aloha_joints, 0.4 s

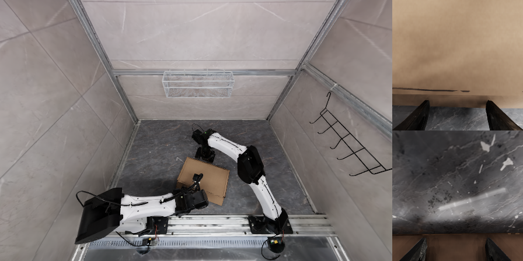R joints 42 139 120 -74 -4 61, 338 8 36, -8 3 -100, -34 -94 0, 69. L joints -73 78 33 -26 -26 -49, 143 77 38, 50 -17 -85, -34 -94 -1, 70. Camera -51 66 801, 65 -1 -76, 0 -100 0
[-1.277, 1.357, 0.571, -0.452, -0.454, -0.849, 0.77, 0.726, 2.418, 2.094, -1.291, -0.064, 1.061, 0.75]

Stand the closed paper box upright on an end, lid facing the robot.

[-1.218, 1.402, 0.595, -0.405, -0.436, -0.788, 0.77, 0.736, 2.401, 2.066, -1.280, -0.061, 1.070, 0.77]
